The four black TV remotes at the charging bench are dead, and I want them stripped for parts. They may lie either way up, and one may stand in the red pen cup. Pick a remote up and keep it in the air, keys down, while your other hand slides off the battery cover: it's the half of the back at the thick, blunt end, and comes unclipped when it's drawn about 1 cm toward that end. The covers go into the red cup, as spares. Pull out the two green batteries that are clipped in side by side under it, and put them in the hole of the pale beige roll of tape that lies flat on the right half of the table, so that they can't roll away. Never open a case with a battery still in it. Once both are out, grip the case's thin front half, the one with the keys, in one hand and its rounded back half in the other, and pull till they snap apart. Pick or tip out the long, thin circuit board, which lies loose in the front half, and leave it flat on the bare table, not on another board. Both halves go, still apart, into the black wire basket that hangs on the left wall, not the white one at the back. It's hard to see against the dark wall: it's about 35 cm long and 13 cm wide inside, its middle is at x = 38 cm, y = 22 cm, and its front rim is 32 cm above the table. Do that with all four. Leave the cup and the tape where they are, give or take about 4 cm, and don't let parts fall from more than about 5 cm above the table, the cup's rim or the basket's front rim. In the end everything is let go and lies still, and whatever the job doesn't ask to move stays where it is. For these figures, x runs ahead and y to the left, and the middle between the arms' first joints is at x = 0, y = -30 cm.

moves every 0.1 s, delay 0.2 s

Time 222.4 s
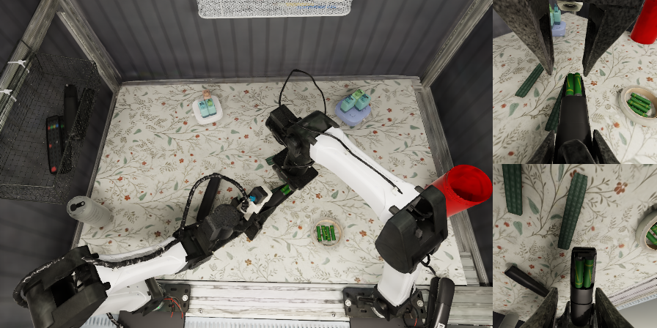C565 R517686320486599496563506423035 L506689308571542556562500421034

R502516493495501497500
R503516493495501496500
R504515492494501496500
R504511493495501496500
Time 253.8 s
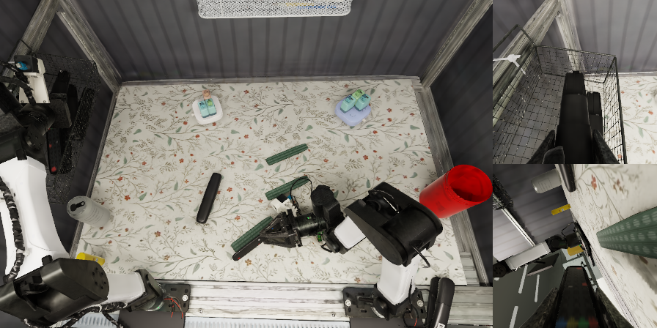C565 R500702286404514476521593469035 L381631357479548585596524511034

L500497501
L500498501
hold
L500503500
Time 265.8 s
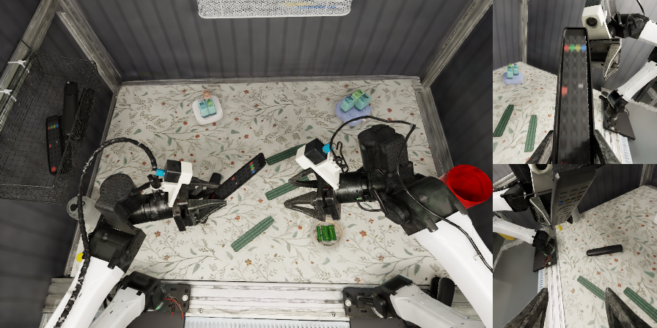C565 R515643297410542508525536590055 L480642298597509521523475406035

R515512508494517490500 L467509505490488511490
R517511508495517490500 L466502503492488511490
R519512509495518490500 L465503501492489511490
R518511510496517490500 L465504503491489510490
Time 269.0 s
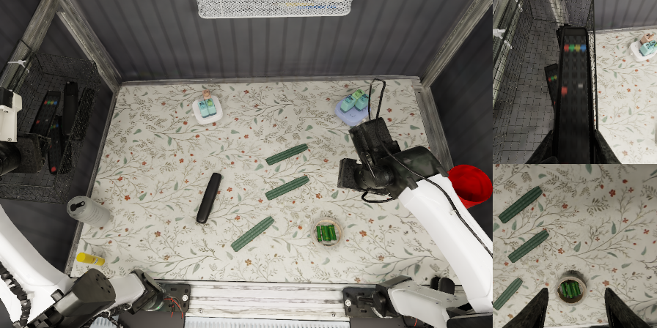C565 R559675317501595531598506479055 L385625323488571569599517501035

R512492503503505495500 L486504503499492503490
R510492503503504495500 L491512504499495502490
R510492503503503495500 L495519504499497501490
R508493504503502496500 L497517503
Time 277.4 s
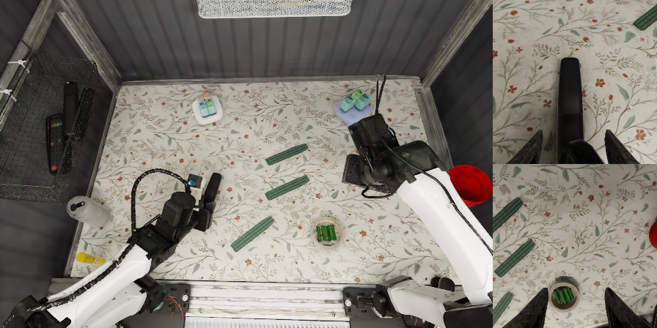C565 R563674318511594532596499471055 L459704315525571566595496468057

L496507505501497503500
L495504504501497503500
L495502503501497503500
L494503502501497503500
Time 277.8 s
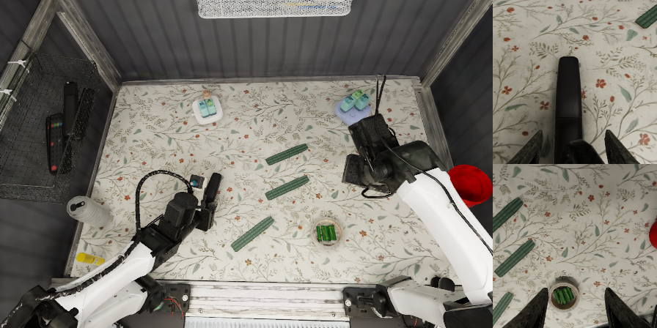C565 R563674318511594532596499471055 L460706316525571566595496468057

L494504502500497504500
L493504502500497504500
L495503501500498503500
L496501501
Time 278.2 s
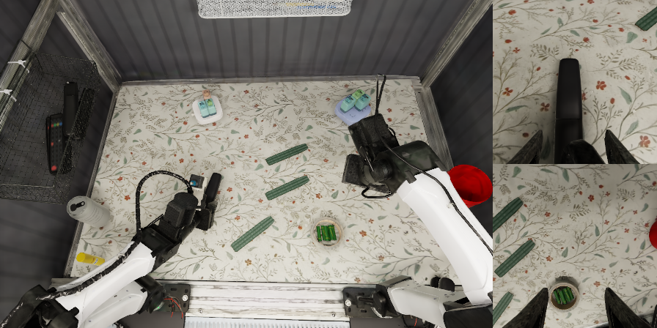C565 R563673318511594532596499471055 L459706316524570567595497469057

L498501501
hold
hold
hold
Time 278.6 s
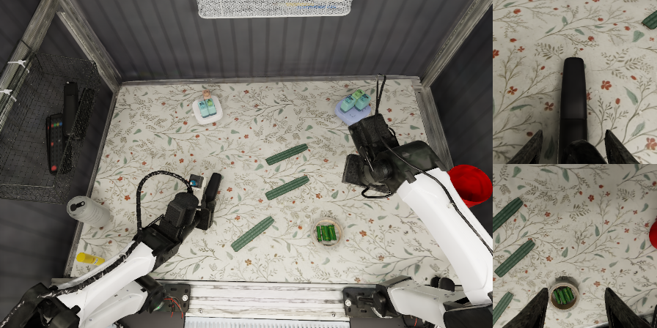C565 R563673318511594532596499471055 L459707316522570568595499470057

hold
L501507502
L501513504
L502515506
L503509506
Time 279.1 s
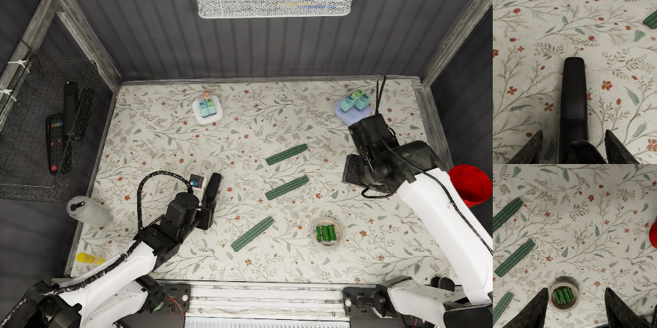C565 R563673318511594532596499471055 L459708316522571567595499470057

L504503508503501499500
L504501508503501499500
L503504507
L502503505
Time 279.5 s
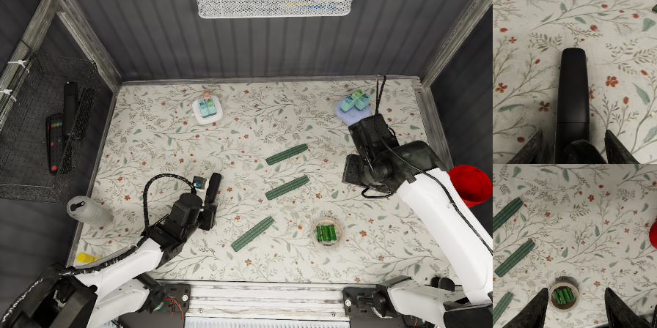C565 R563673318511594532596499471055 L459713317521572567595499470057

L501503505
L501503505
L501504504
L501504504
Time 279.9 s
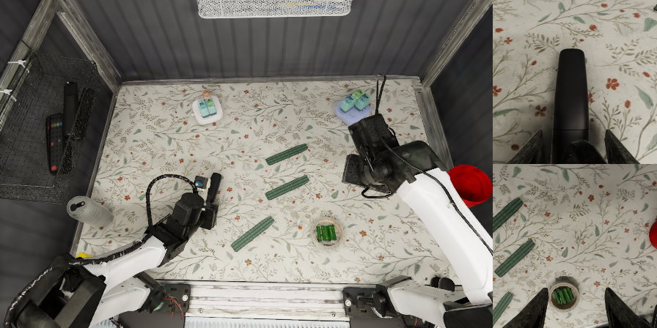C565 R563673318511594532596499471055 L460714318521571567595500470057

L500501503501500499487
L500499503501500499487
L500499502501500500492
hold
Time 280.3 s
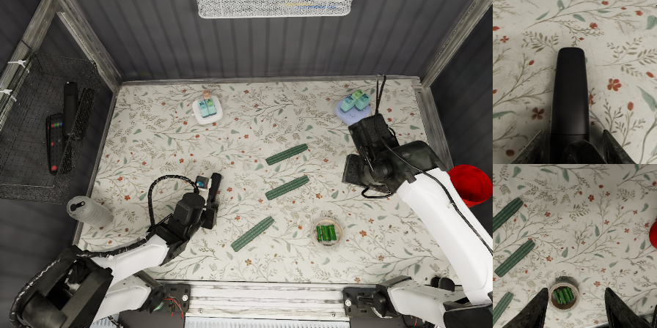C565 R563673318511594532596499471055 L460716319521571567595500470049

hold
hold
L499500501500500500460
L499500501500500500460
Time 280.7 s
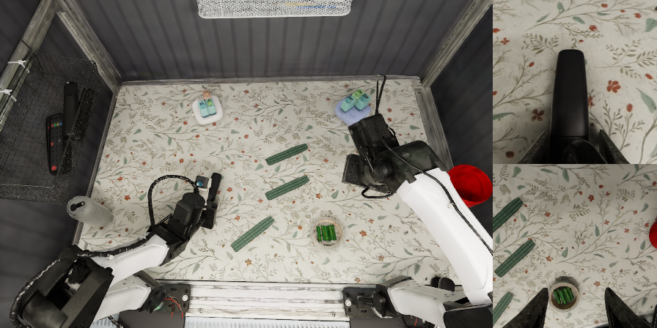C565 R563673318511594532596499471055 L460715319522571567595499470045

L500500500500501500466
L501500500500501500466
L501500500500501500466
hold
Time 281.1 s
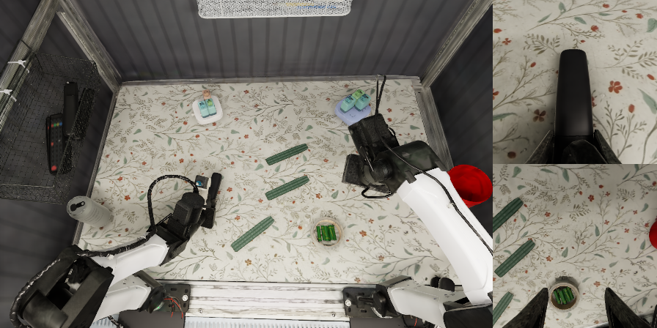C565 R563673318511594532596499471055 L460715319521570568595500470036

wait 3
R494500498503493503500 L500494499
R488500495506487505500 L500488499
R483501492508481507500 L501485499500504499490
R480503490508478507500 L502484501501507499490
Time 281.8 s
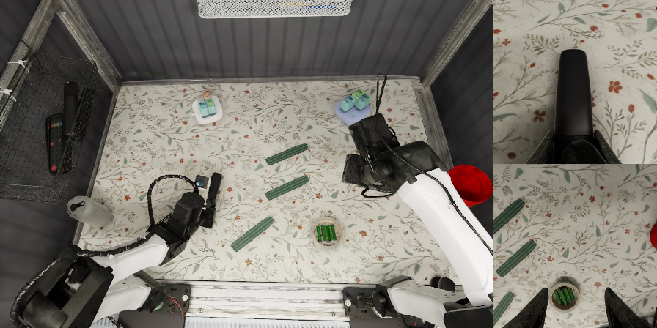C565 R563673319509594534596501472055 L460715319522571567595500470036

R476504492508475507500 L507481501502514499490
R474505493509475508500 L512478500502520498490
R473505492509474508500 L519473498503525498490
R472503492510474508500 L524470496504528497490
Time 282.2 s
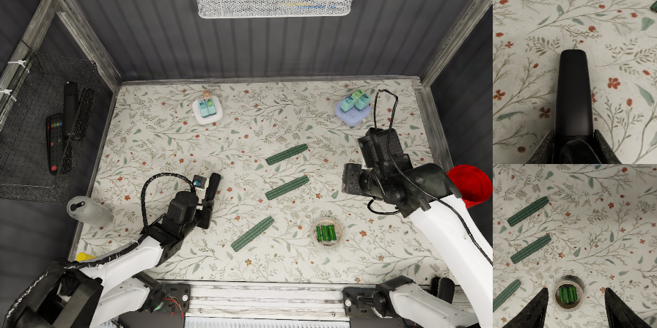C565 R558672315495590544599510491055 L459713318525571565593500464036

R471502492510474508500 L530469493504529497490
R470502492510474508500 L533469490504530497490
R470502492511473508500 L536468488503530496490
R470501491511473509500 L537466487503529496490
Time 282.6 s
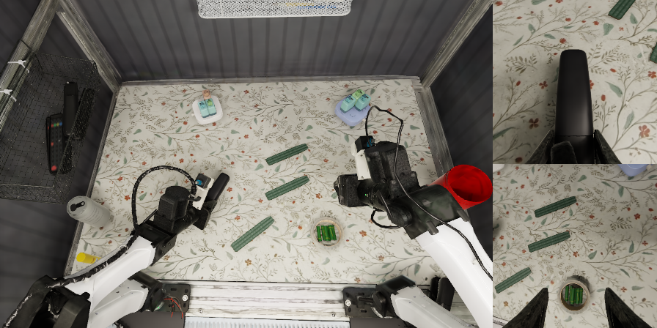C565 R552671312478584550597518514055 L463707317542569559582499443036

R470500491511473509500 L539465485503529496490
R470499491512473509500 L541464482504529496490
R471499491512474509500 L543464480503530495490
R471500490512474509500 L543463478503530495490
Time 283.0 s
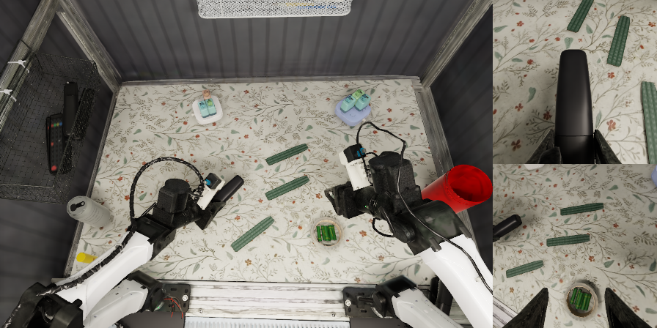C565 R546671309460576551590522537055 L472700314556567548566498425036

R471499490512473510500 L543463478503530495490
R472498490512473510500 L543465477502530496490
R473498490512473510500 L541468476501530496490
R473498490513473510500 L539468475501529496490
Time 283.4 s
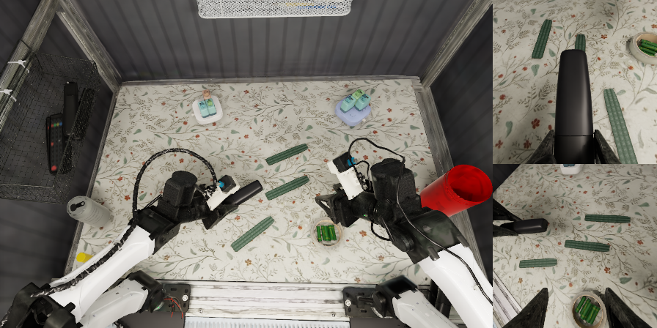C565 R539671306444568547577523559055 L483691310569564533544500410036

R474498489513473511500 L535470477501527496490
R475498489513473511500 L531472477500525496490
R476498489513473511500 L525476480499521496490
R477499489513473511500 L520479481499518497490
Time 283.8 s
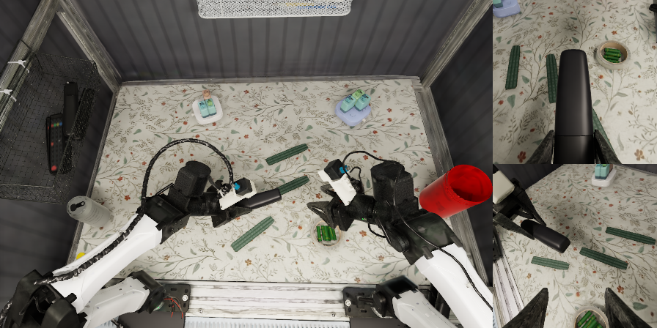C565 R533671304429558540560522577055 L493684305576562516520501402036

R479501489512473511500 L515483483499515497490
R480502489512473511500 L512485484499512497490
R482502489512473511500 L509487486498509497490
R483502488512473511500 L508488488498507497490
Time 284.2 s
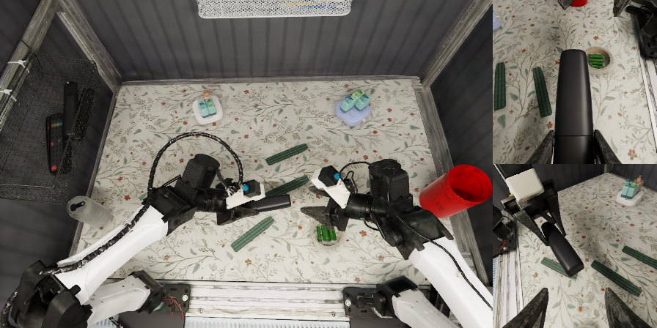C565 R527670302417547528540516590055 L497681303578562506507502400036

R486502488511475511500 L508487490498506497490
R488502488510477510500 L508487491499506496490
R491500489509480509500 L508487491499505496490
R493499491508483508500 L507487491499505496490
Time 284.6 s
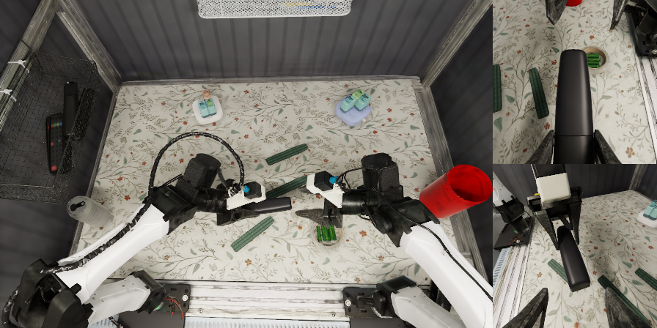C565 R523671301409539513518509598055 L498681302578562504504501400036

R495496493506487507500 L506488492499504497490
R497495494504490507500 L504491495499503498490
R493499494502492505500 L501495497
R489502494500494504500 L500499498
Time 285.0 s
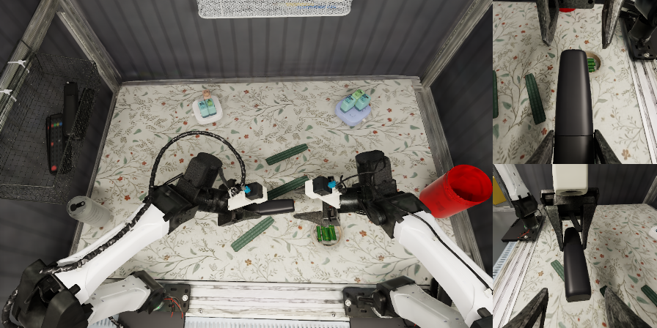C565 R521672300406534504505502600055 L499678300580560501501500400036

R488503495499495504500
R489504495498496503500
R491508495496498502500
R492512494495498501500
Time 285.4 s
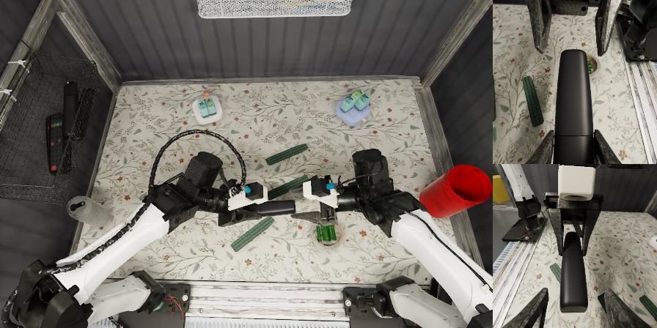C565 R518671301405532502501497600055 L500677300580560499499499400035

R492514494494499500500
R493514496495499500500
R493514497495499499500
R494514497495499499500
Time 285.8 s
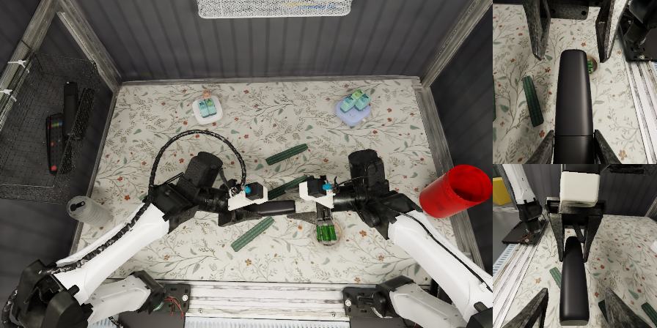C565 R516670300405530501500496600055 L500677300580560499499499400035

R495514496495499499500
R497512496495500499500
R498512495495500499500
R499512495495499499500
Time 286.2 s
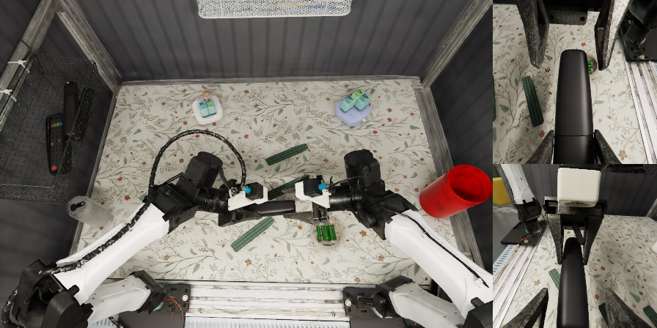C565 R514671301405530501500496600055 L500677300580560499499499400035

R500512495495499499500
R500512495495499499500
R500512495495499499500
R500510495496499500500
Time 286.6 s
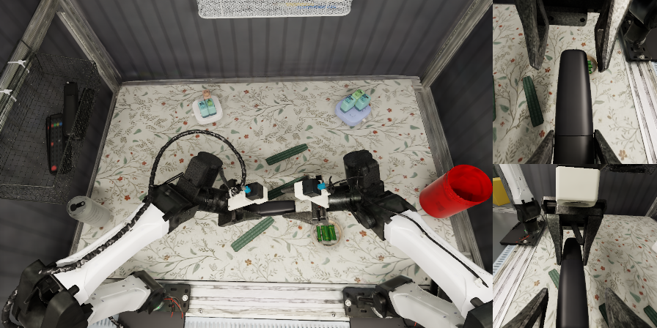C565 R514671301405530501500497600055 L500677300580560499499499400035

R500506496
R499501498
R499499499
R499499499
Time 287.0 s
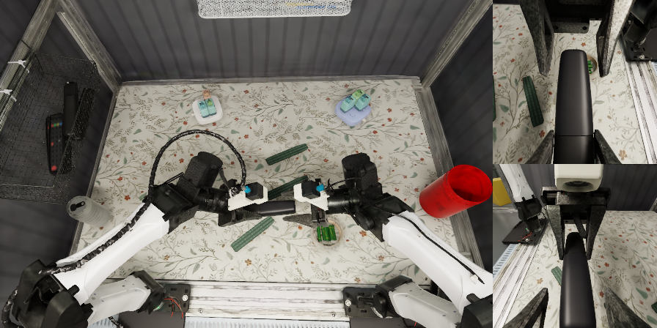C565 R514675300405531500500501600055 L500677300580560499499499400035

R500498498
R500499498
hold
hold
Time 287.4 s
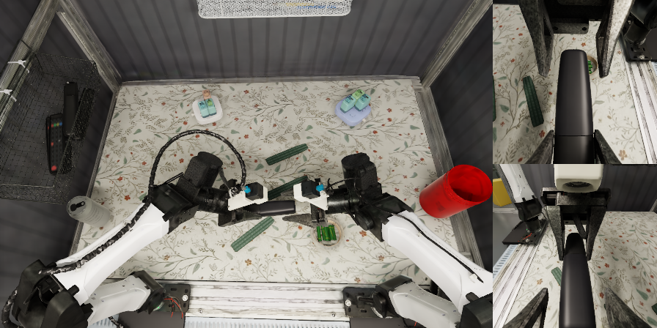C565 R514674300405530500500501600055 L500677300580560499499500400035

hold
hold
R500500500500500500460
R500499500500500500460
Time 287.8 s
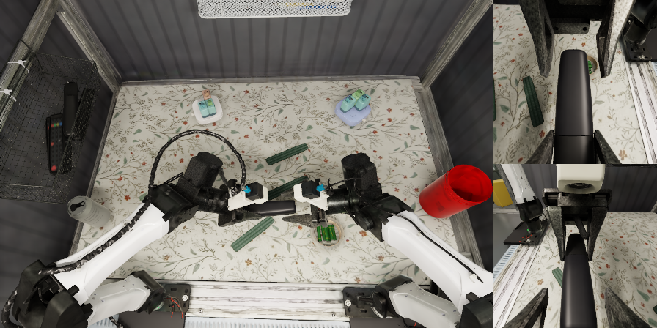C565 R514674299405530499499501600055 L500677300580560499499500400035

R500499500500500500463
R500499500500500500468
R500499500500500500469
R500499500500500500469
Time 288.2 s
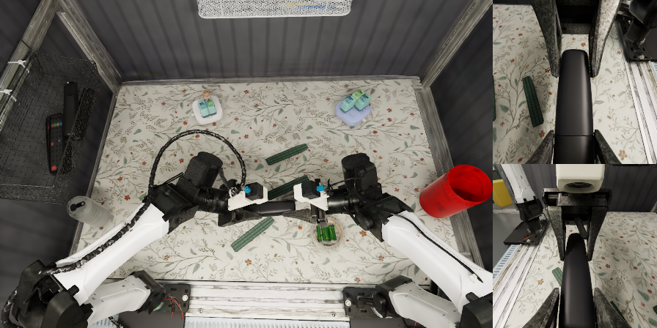C565 R514674299405530499499501600032 L500677299580560499499500400035

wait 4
L499500501500499500516
L500500501500499500516
L500500500500499500514
hold
L499503499
